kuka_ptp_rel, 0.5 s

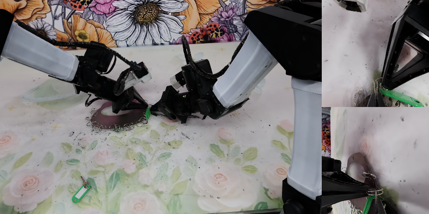R joints 26 112 41 33 -30 54, 350 -39 21, 40 75 -53, 0 -58 -82, 2. L joints -27 122 71 -6 43 40, 365 -5 24, 5 -78 -63, -99 -13 8, 3. Camera -137 -39 512, 71 -3 -71, -6 -100 -2

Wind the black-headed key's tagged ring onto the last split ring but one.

R: PTP_REL {A1 0.05, A2 -0.03, A3 -0.01, A4 -0.03, A5 0.09, A6 0.03}
R: GRIP(0.0)
L: PTP_REL {A1 -0.03, A2 -0.08, A3 -0.09, A4 0.19, A5 -0.17, A6 -0.26}
L: GRIP(0.0)
